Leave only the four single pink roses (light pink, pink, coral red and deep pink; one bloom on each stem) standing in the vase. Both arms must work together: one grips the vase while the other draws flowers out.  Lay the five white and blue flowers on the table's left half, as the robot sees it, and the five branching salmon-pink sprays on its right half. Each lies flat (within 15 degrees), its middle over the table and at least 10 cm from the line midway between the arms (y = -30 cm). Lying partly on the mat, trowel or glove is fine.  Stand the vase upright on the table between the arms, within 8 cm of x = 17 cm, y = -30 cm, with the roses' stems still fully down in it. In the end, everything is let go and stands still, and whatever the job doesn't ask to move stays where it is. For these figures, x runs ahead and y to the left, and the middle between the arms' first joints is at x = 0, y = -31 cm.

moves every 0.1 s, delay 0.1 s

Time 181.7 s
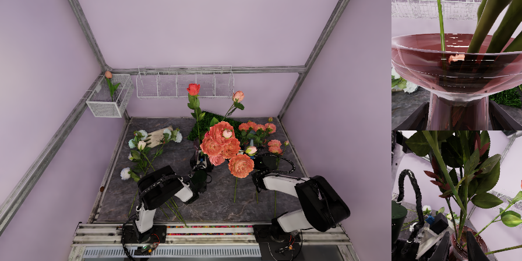C550 R525651349404476516526457587022 L508687370504499600600498496074

L500507500498501503490
L500507500498501503490
L500507499498501503490
R494499505497505502505 L501504500499500502490
R488498510495511504505 L501501501500500500490
R481496513494513505500
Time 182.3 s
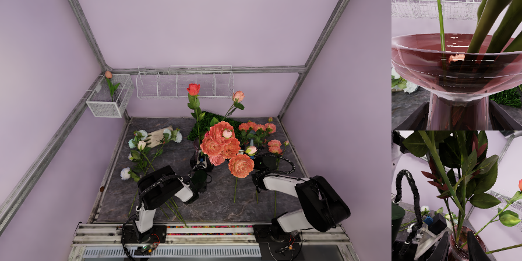C550 R524650349406474520530458586027 L508687370504499600600498496074

R478497517494513504500
R480498520495511502500
R481496521496508501500
R482497520497505500500
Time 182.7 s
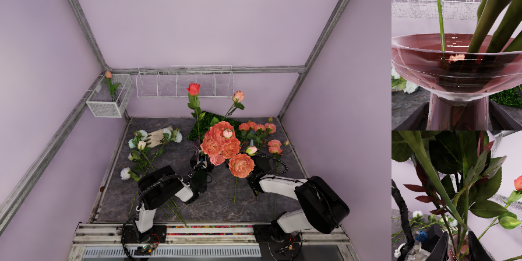C550 R518648351409470529539462584027 L509687370504499600600498496074

R482499516497503499500
R486502511497502498500
R490503508
R493504506498501499487
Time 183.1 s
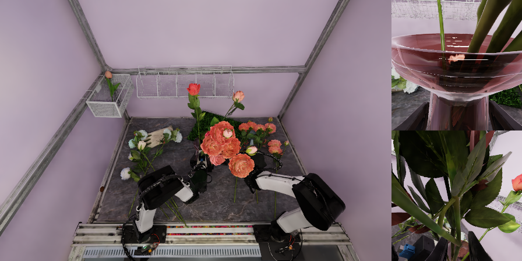C550 R515647354410471532541463583027 L509687370504499600600498496074

R494503505499500499487
R494502504499499499479
R494502504499499499486
R495501503
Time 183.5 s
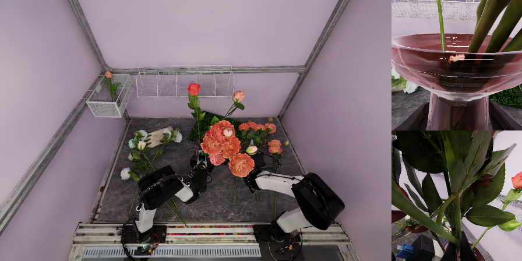C550 R514647355410471532541464584005 L509687370504499600600498496074

R497502503
R498502503
R499502502
R502493498
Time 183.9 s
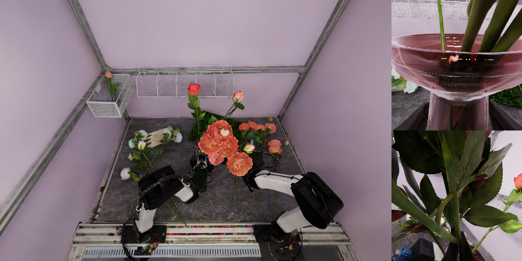C550 R513647355410471532541464584004 L509687370504499600600498496074

R504484494
R508472488500501501497
R510463483
R509463484502500503498
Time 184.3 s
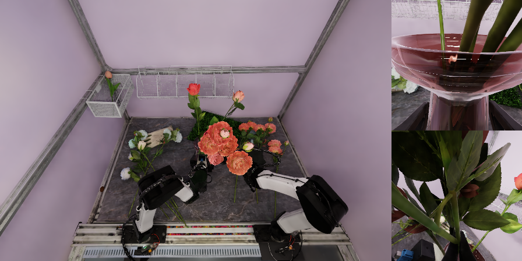C550 R515643354409474533541465584004 L509687370504499600600498496074

R509465485502499504498
R508472488501500503498
R508474489501500503498
R508473489501500504498
